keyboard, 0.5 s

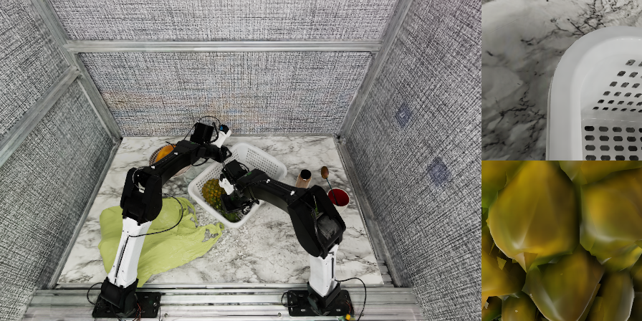R -54 806 428, -40 91 6, 83 34 44, 23. L -60 769 678, 58 67 47, 75 -22 -62, 18. Camera 868, 0 77 64, 100 0 0

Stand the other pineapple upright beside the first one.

R> d5 r48 s3 i2 q7 l6 x23 L> x4
